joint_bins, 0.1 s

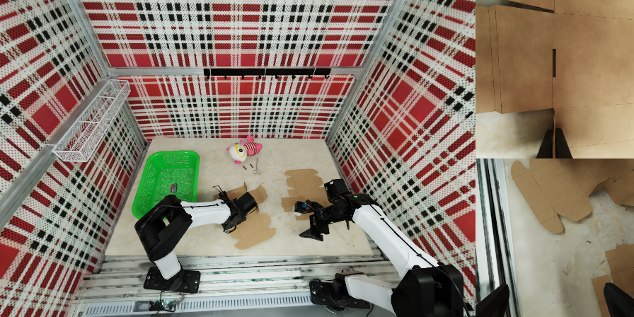R joints 11 71 51 -60 -33 -72, 206 -172 129, 4 57 -82, 100 -9 -1, 86. L joints -47 95 50 -31 -16 -74, 251 103 19, 35 2 -94, 45 -88 15, 1. Camera -119 70 855, 66 3 -75, 7 -100 2

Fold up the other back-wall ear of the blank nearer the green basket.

128 128 128 128 128 128 254 125 147 155 98 122 125 0
